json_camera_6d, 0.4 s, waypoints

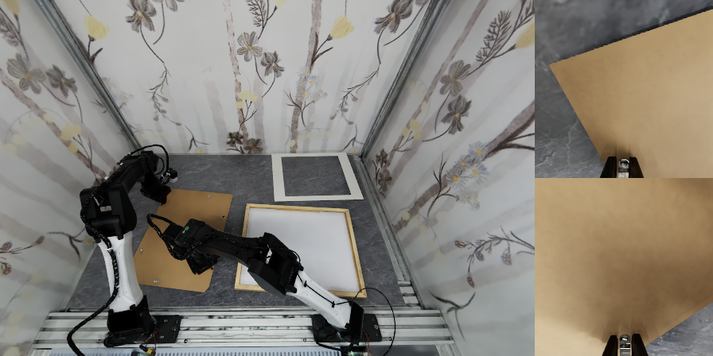R -206 309 763, 1 64 77, 80 -46 38, 8. L -456 100 934, -1 64 77, 91 33 -26, 8. Camera 803, 1 -64 -77
{"right": {"position": [-0.206, 0.309, 0.763], "rotation": [-0.598, -0.612, 0.517, 0.801, -0.462, 0.380], "gripper": 0.008}, "left": {"position": [-0.456, 0.100, 0.934], "rotation": [0.417, -0.699, 0.581, 0.909, 0.325, -0.261], "gripper": 0.008}}

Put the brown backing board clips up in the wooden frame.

{"right": {"position": [-0.207, 0.289, 0.738], "rotation": [-0.577, -0.634, 0.516, 0.817, -0.438, 0.375], "gripper": 0.000}, "left": {"position": [-0.456, 0.084, 0.908], "rotation": [0.440, -0.694, 0.570, 0.898, 0.347, -0.271], "gripper": 0.000}}
